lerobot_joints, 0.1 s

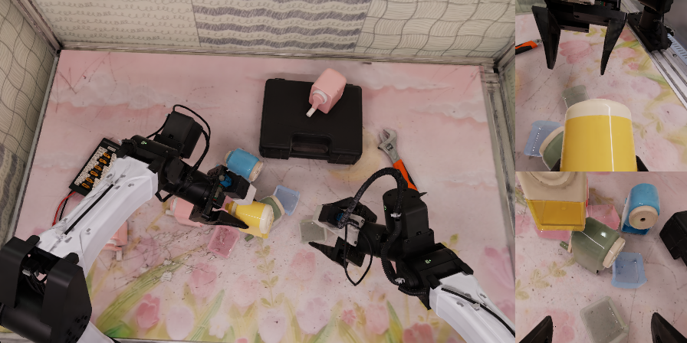R joints 21 74 36 -9 -36 -39, 265 -97 122, 31 74 -59, 94 -32 9, 75. L joints -21 104 77 -57 58 81, 275 52 167, -25 -82 -51, -96 27 4, 47. Camera 77 22 911, 35 1 -94, 5 -100 0
{"right_j1.pos": 21.1, "right_j2.pos": 73.9, "right_j3.pos": 36.1, "right_j4.pos": -8.7, "right_j5.pos": -35.6, "right_j6.pos": -38.7, "right_grip.pos": 80, "left_j1.pos": -20.7, "left_j2.pos": 103.7, "left_j3.pos": 77.2, "left_j4.pos": -57.4, "left_j5.pos": 57.7, "left_j6.pos": 80.7, "left_grip.pos": 50}

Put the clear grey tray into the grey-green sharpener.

{"right_j1.pos": 14.2, "right_j2.pos": 90.0, "right_j3.pos": 45.2, "right_j4.pos": -26.3, "right_j5.pos": -48.9, "right_j6.pos": -66.3, "right_grip.pos": 81, "left_j1.pos": -15.0, "left_j2.pos": 98.6, "left_j3.pos": 71.0, "left_j4.pos": -39.9, "left_j5.pos": 56.9, "left_j6.pos": 64.5, "left_grip.pos": 1}
